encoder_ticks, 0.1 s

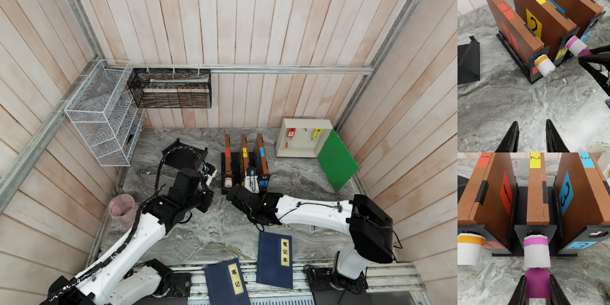R joints 61 100 65 -24 43 47, 297 -13 133, 78 -1 -63, 0 -100 1, 23. L joints -31 59 46 -31 2 3, 264 141 192, 59 -40 -70, -56 -83 -1, 27. Camera -106 90 878, 62 -3 -78, -4 -100 1
2742,3181,2788,1777,2539,2586,23,1699,2719,2573,1694,2067,2078,27

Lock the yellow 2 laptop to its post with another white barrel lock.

2742,3181,2789,1778,2538,2584,0,1699,2719,2573,1694,2067,2078,28
